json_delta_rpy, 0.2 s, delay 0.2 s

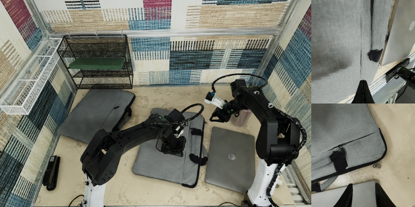R 417 -233 112, 17 49 -85, 83 -54 -14, 34. L 237 -58 87, -17 -47 -87, -20 -85 50, 0. Camera -124 40 876, 64 1 -77, -1 -100 -3

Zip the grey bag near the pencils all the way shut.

{"right": {"position": {"x": 4.0, "y": -3.5, "z": -4.3}, "rotation": {"roll": -1.4, "pitch": -0.4, "yaw": -0.4}, "grip": 0.36}}
